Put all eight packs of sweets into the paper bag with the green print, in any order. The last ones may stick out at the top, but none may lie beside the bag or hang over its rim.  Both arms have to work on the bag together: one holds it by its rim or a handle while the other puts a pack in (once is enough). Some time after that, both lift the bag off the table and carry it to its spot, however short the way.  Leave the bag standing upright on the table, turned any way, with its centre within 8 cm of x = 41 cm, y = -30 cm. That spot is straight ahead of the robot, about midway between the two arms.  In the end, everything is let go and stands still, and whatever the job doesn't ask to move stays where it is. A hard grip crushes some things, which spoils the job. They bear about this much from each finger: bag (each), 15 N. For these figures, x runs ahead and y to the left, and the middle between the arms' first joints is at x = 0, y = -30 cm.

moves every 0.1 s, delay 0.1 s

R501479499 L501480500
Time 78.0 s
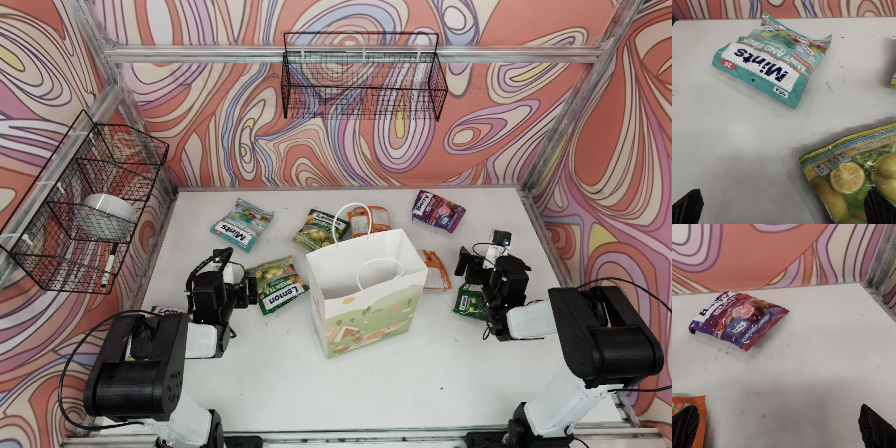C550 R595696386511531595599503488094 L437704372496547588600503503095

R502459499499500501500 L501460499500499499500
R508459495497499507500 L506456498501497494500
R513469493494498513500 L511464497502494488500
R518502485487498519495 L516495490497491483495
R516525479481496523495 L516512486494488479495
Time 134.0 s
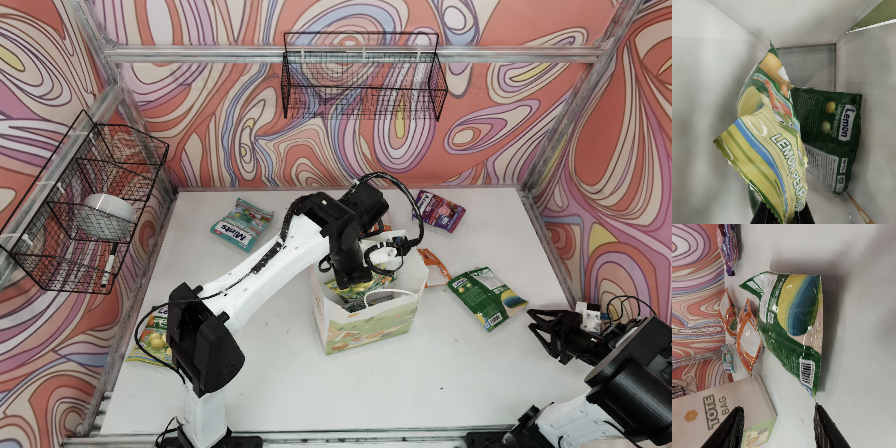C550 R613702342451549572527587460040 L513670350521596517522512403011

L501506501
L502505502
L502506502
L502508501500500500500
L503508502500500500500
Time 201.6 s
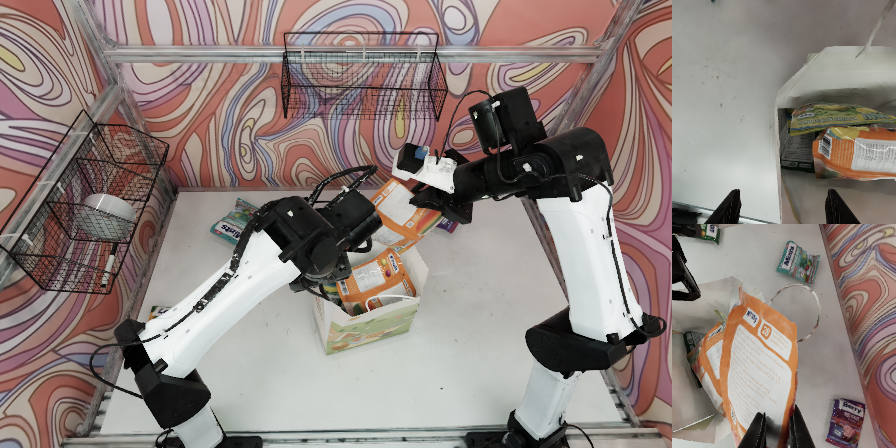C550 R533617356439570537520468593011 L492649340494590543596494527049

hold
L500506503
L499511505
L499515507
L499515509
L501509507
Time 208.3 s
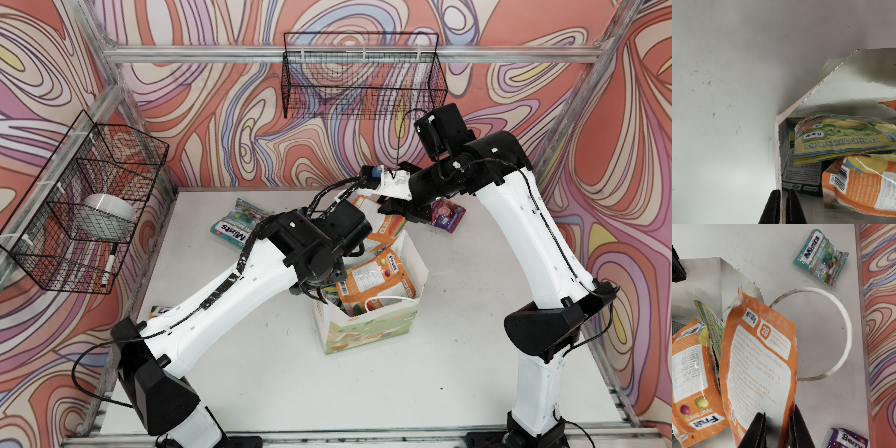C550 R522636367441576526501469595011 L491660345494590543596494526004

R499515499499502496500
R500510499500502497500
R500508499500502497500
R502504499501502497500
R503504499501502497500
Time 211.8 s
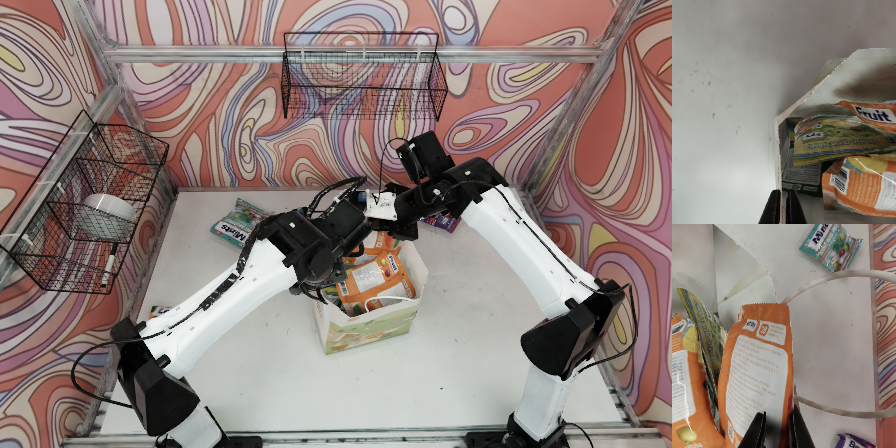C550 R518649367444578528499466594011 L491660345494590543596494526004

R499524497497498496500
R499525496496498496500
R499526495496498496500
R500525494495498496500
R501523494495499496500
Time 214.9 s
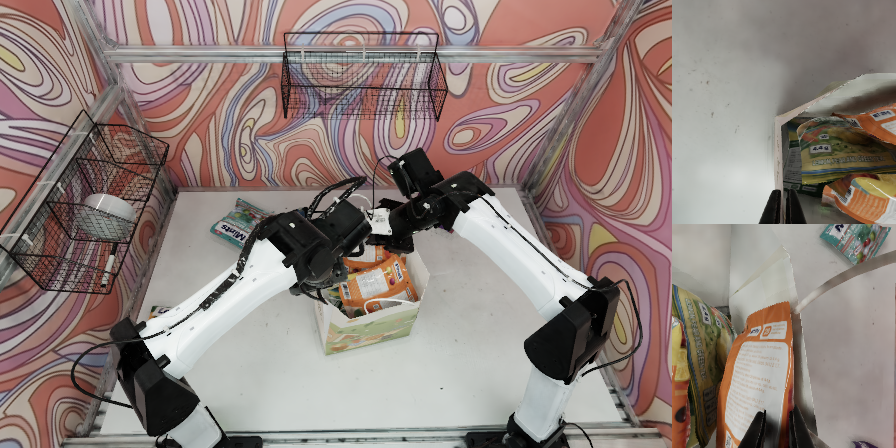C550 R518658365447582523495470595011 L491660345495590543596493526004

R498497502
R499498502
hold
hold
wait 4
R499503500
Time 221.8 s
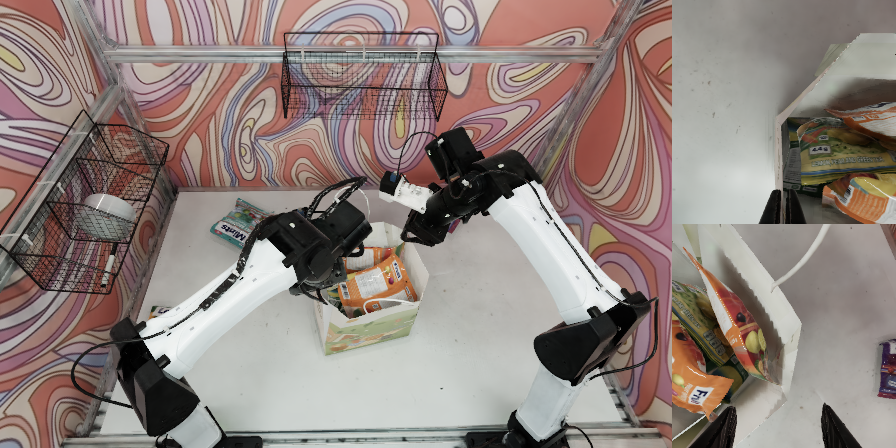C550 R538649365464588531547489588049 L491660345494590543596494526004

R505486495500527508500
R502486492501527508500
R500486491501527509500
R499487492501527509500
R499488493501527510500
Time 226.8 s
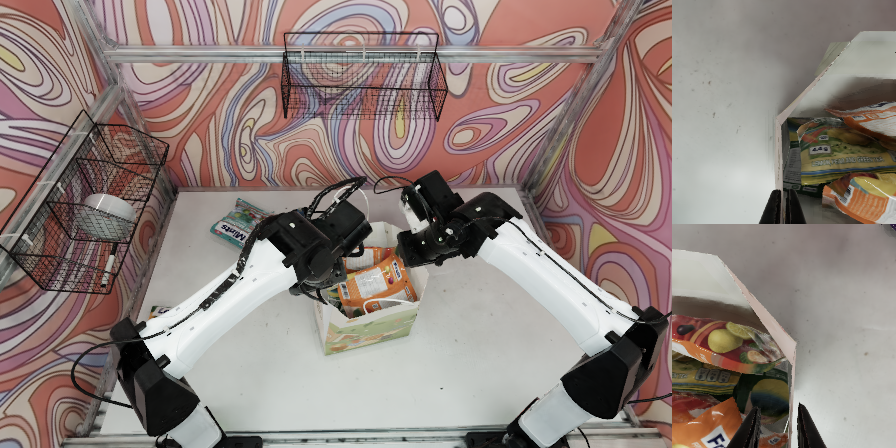C550 R539661358482590540596507528019 L491660345494590543596494526003

R502497500
R502496499
R501496499
R501497499
R500498500
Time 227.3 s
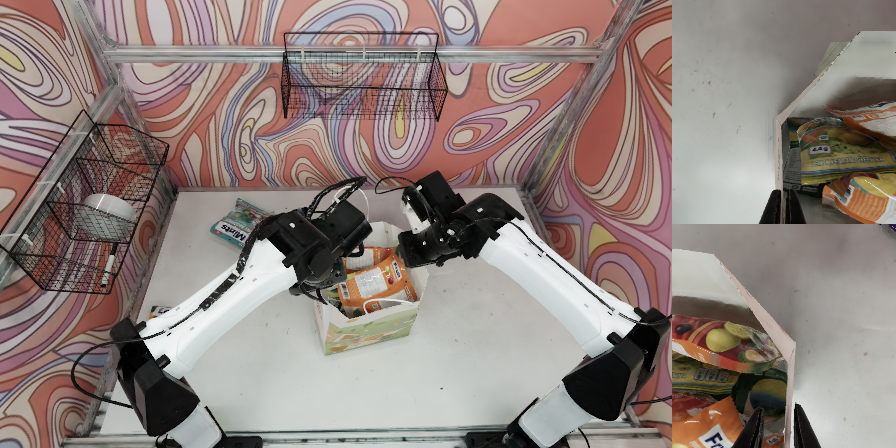C550 R540661358482589541596507527016 L491660345494590543596494526003

hold
hold
hold
hold
R500501500500500499490
R500501500500500499490
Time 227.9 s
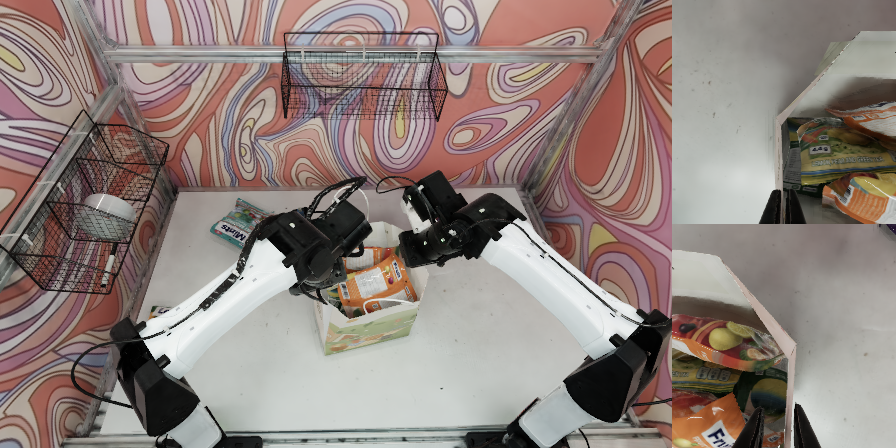C550 R540660358482589541596507527013 L491660345494590543596494526003

hold
R497500500
R498500500
R498500500
R498500500
R498500500
R498500500
R498500500
R498500500
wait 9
L500500500500500500511
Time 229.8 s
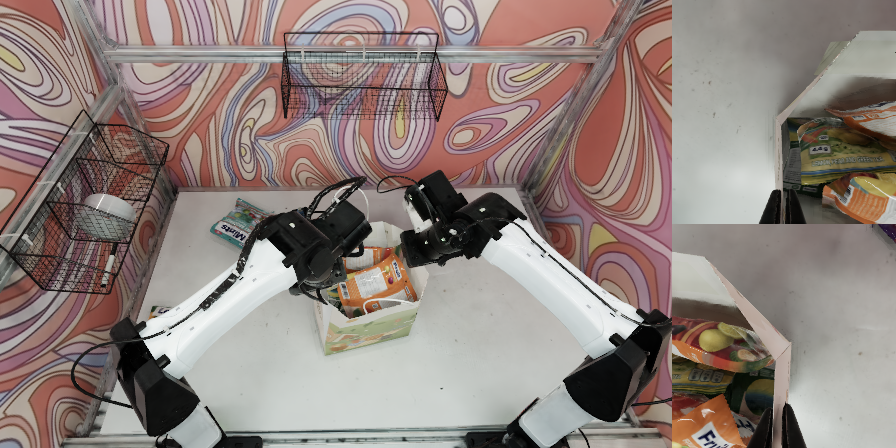C550 R541661358483589542596506526004 L491660345494590543596494526003

L500500500500500500511
L500500500500500500507
hold
hold
hold
L499500499500500500491
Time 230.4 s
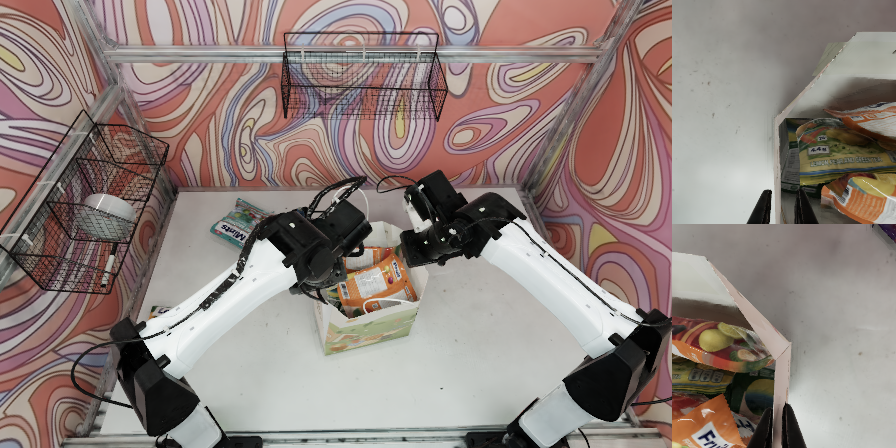C550 R541661358483589542596506526004 L491660345494590543596494526014

L499500499500500500491
hold
hold
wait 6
R499493500 L501494500
R499487500 L501487500
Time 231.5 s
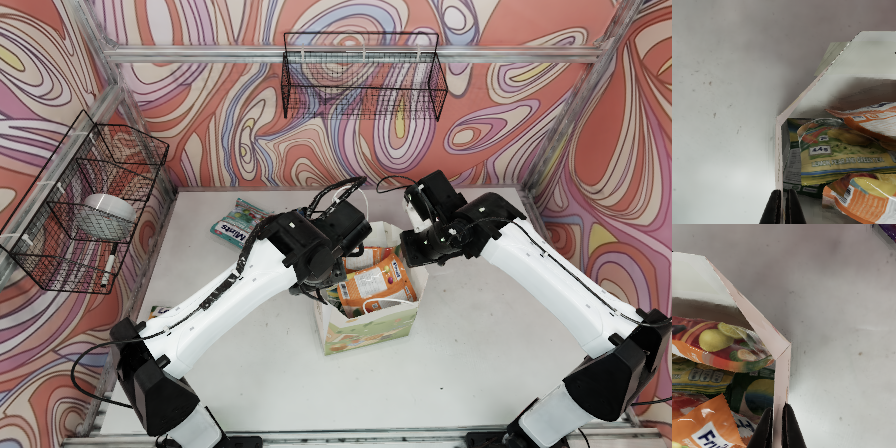C550 R541661358483589542596506526004 L491660345494590543596494526003

R499476500 L501476501
R501464502501501501500 L502465504
R506463506503504501500 L505467513502503498500
R509470508503507500500 L507474519502505498500
R510483511502509500500 L508487526501507498500
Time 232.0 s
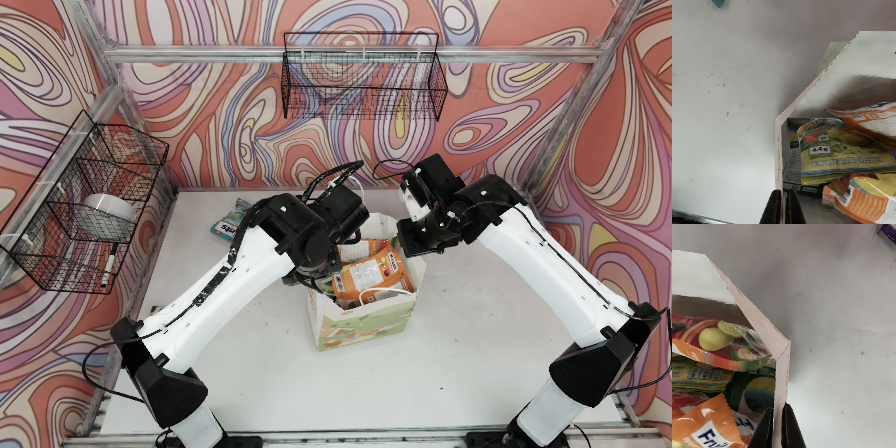C550 R538653359481590539596507528004 L488651345492590542596496527003

R511490514502511499500 L510494531501509497500
R512493516502513499500 L511498536501511497500
R513492518503514498500 L513498541502513496500
R514489521504515499500 L515496545503514496500
R515487522505516499500 L516496547504514495500
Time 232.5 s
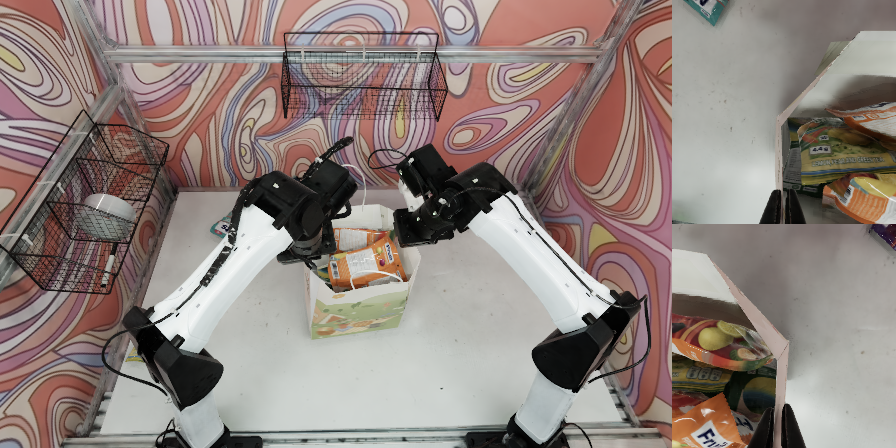C550 R538653363485591539598508519004 L486650354494592539598499518003

R515488520505515499500 L517496544505514495500
R514489518505515499500 L517497541505514494500
R514497515504513499500 L517504536504512494500
R514501513505512499500 L518508531504510494500
R513501511505509499500 L518508525505508494500
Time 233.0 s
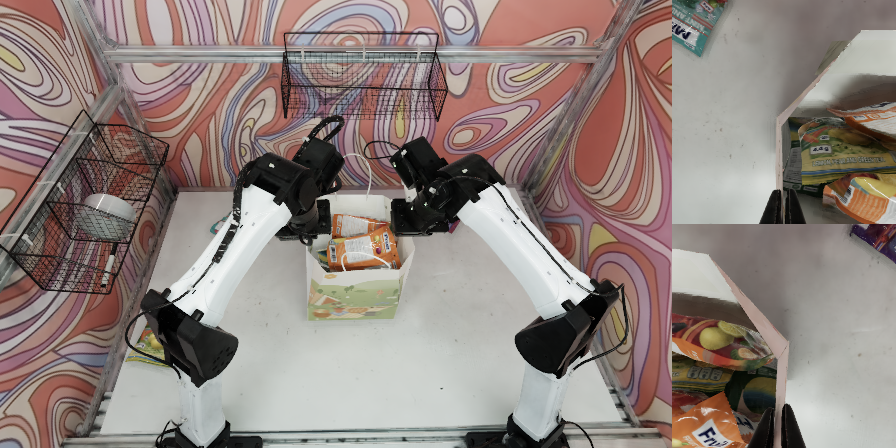C550 R538654369490591540599508507004 L486652366499592539600499506003

R513503510505507499500 L518510520505506494500
R513502509506506499500 L517509517505505494500
R512500508507505499500 L515506515506503494500
R511495507508505500500 L514501513506503493500
R512495506507505500500 L515499512506503493500
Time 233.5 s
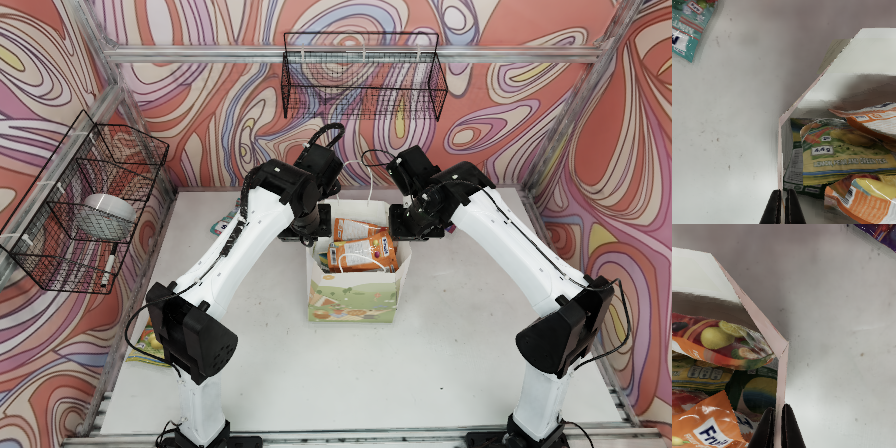C550 R538660370492592539600507504004 L486658369499593538600500503003

R512498506506505499500 L515502511505503493500
R513501506505505499500 L515505511505502493500
R513503505504505498500 L515507511504502494500
R514503505503505498500 L516507511503502494500
R514503504503505497500 L516506511502503495500
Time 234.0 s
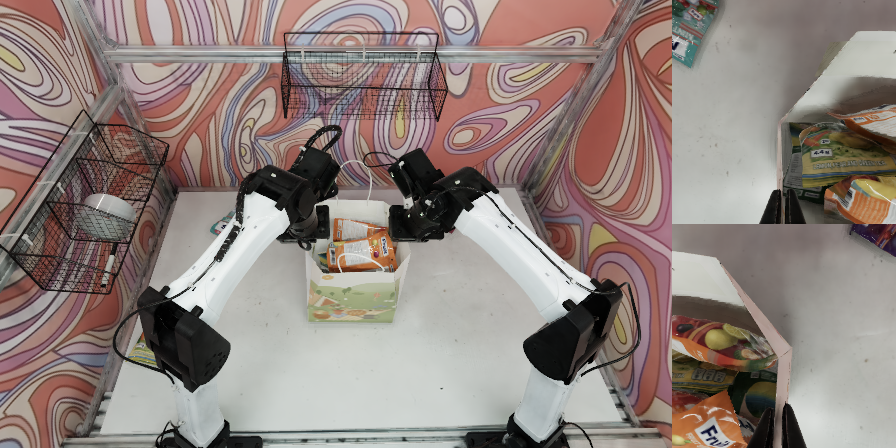C550 R538659370490590542599509504004 L486659369500591541600498503003

R515503504502505497500 L516506510502503495500
R515503503502505497500 L516506510502503495500
R515503503501505496500 L516506509501503495500
R515503503501505496500 L516506509501503495500
R513503502501504496500 L516506508501502495500
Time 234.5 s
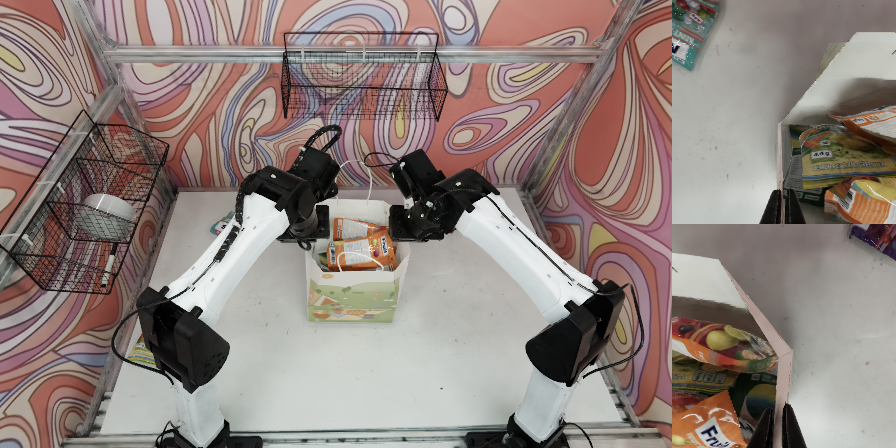C550 R538659371490589544599510504004 L486659370500591542600498503003

R511504501500503497500 L516506508501502495500
R511504501500503497500 L515506507500502495500
R510504500499503496500 L514506506500502495500
R510504500499502496500 L514506506500502495500
R510503500499502496500 L514506506500501495500
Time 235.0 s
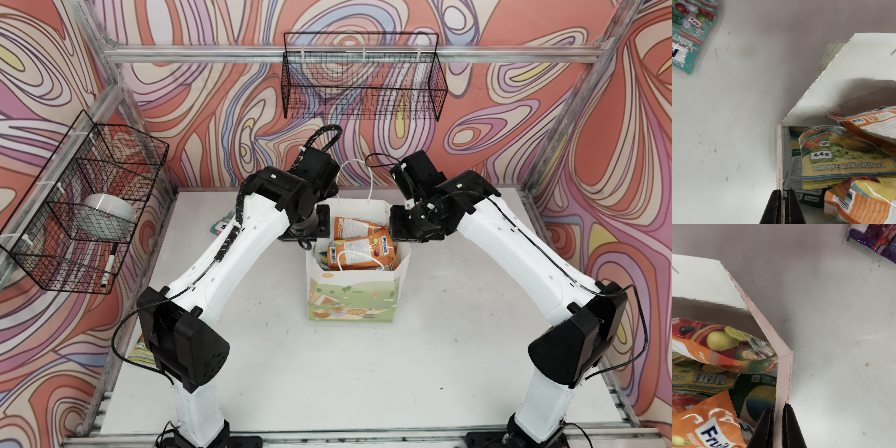C550 R538659371490589545599510503004 L486658370501590543600498502003

R509504500499502497500 L513506505499501495500
R508504499498502497500 L512505503499501495500
R506503498498501498500 L510504502499501496500
R504503497498500498500 L509503500499501497500
R502503496 L506502499
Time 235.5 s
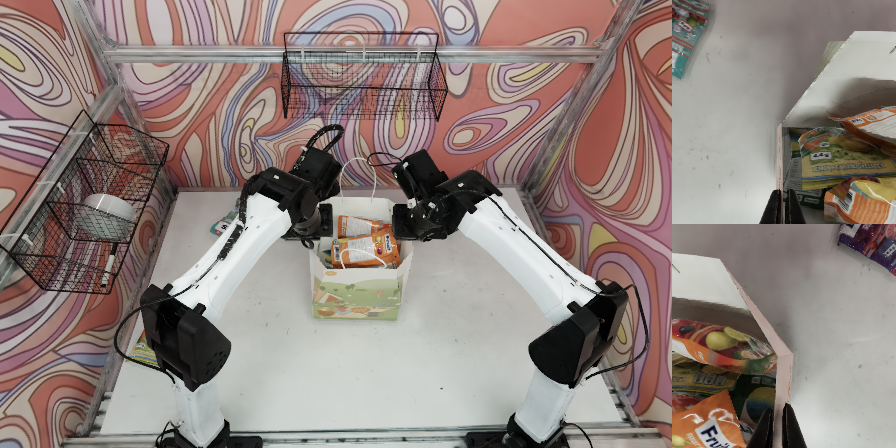C550 R540659372492588546600508501005 L488660372503590544600496501003

R501503496 L506502498
R501503496 L505502498
R499503495498500499513 L501501497498500498518
R496503495498500499513 L498501495498500498518
R493500498499500500524 L491500494499500501532
R489496503501500501517 L481498492499500504521
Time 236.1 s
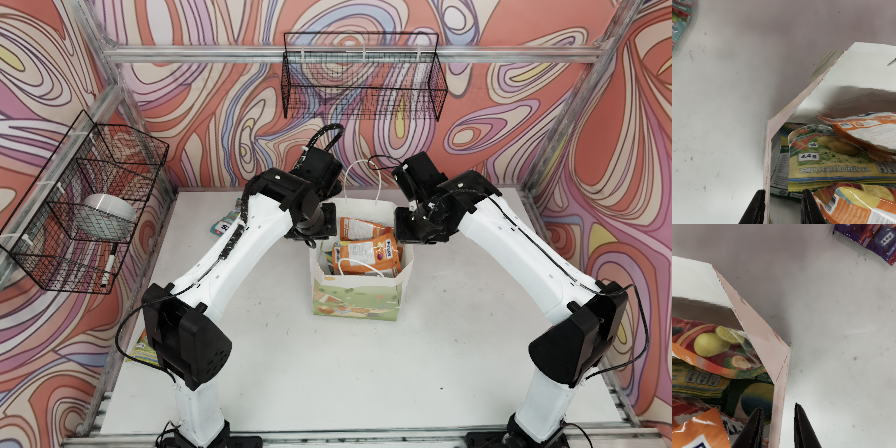C550 R542661370495590543600506500020 L491660372510590543599489500025

R489483501503499502512 L476484487500499506513
R489468497504499503500 L470468482501498509500
R492453493506499503500 L467453479503498509500
R495447490505499503500 L464443476504497508500
R507454490504499502500 L452451475503497510500
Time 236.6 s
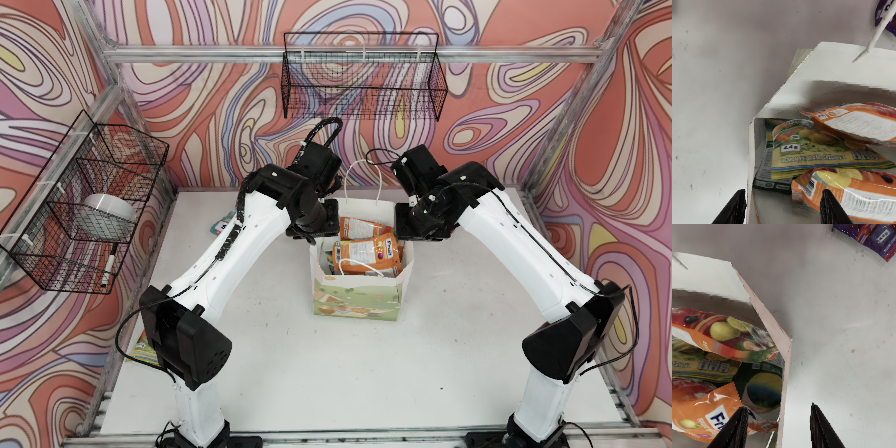C550 R541654368494590542600506500035 L494655371517589543598482498043

R518462490 L440461473501497511500
R531478491 L427477474498497513500
R523484496 L434483478498497513500
R527487497503498501500 L434488479498498514500
R521485496504497503500 L442494479497499514500
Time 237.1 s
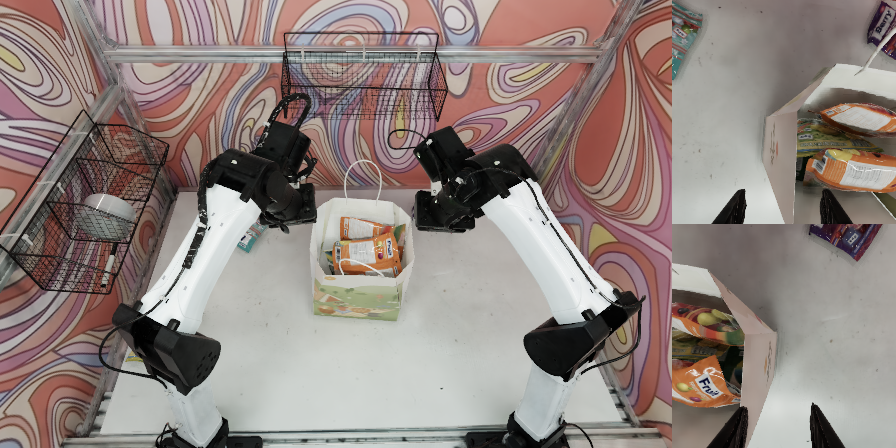C550 R550646366497591541600504497035 L483644369518587546598480500043

R522491506505498507500 L443504485497496511500
R523495519506500511500 L443510492498491507500
R515496523506500512500 L451508494499491506500
R506499531507500514500 L459506501502490503500
R500501537508500516500 L465505506504489501500
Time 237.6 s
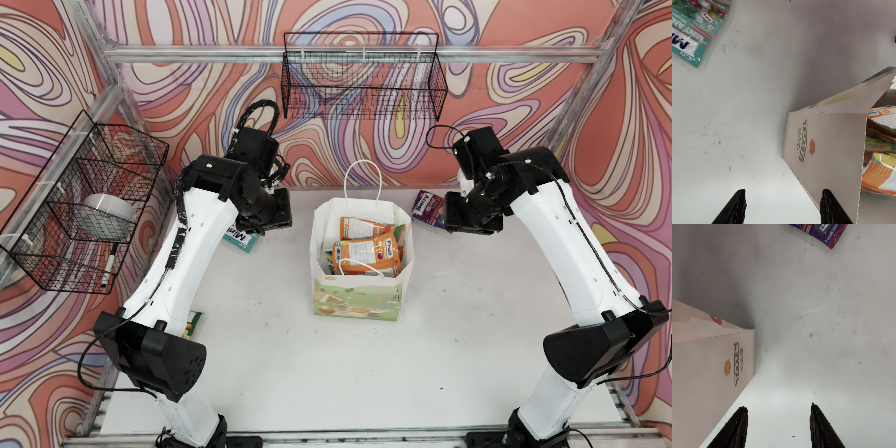C550 R564650367496593537599508490035 L472649370517589542597479507043

R499508542507500518500 L464509507504486499500
R502512546507501518500 L463509509505484498500
R503515548507502518500 L463508510506484498500
R501515548507501519500 L465506510507484497500
R501514548508501519500 L465505511507483497500
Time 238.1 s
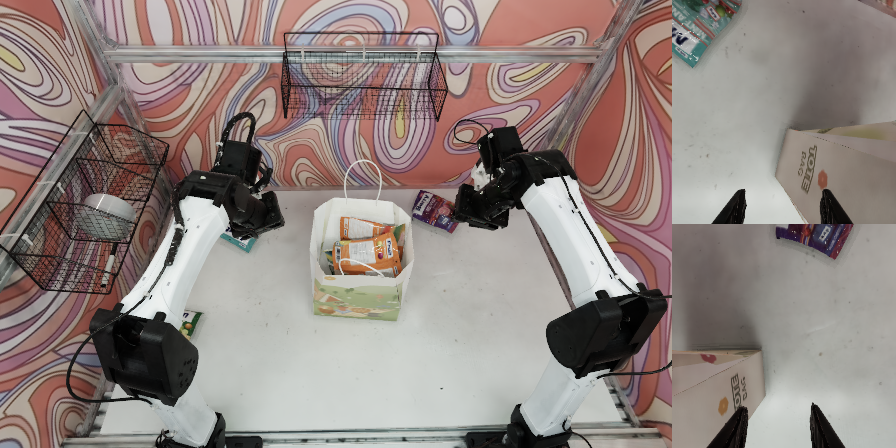C550 R570658378484592536595524482035 L466659376521587545592467519043

R502513548509502519500 L465506510507483497500
R503514547509502519500 L464506511507483497500
R504514547509502519500 L464507510507483497500
R505514547509502520500 L463507510507483496500
R506515546509503520500 L464506510507483496500
